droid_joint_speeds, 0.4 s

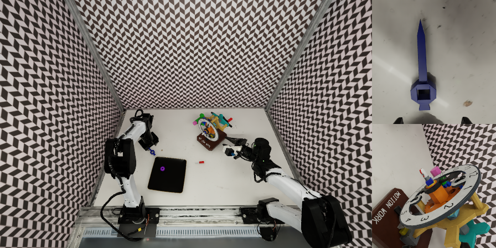R joints 10 64 25 23 -35 -67, 315 -147 187, 68 70 -24, 52 -23 82, 37. L joints -3 109 81 -60 1 -45, 362 285 61, 4 -2 -100, 66 -75 4, 46. Camera -120 56 881, 63 1 -78, 0 -100 -2

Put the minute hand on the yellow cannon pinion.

[0.00, 0.00, 0.00, 0.00, 0.00, 0.00, 0.60, 0.00, 0.00, 0.00, 0.00, 0.00, 0.00, 0.50]
